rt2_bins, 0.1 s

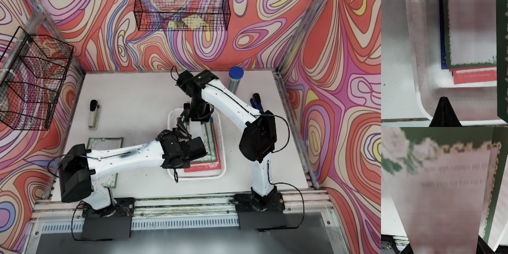R 302 -49 164, -4 9 -100, 1 -100 -9, 51. L 155 25 123, 30 0 -95, -2 -100 -1, 0. Camera -128 -10 900, 49 -3 -87, -3 -100 1

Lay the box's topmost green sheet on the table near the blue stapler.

0 128 128 128 128 128 128 131 128 128 128 128 128 128 255
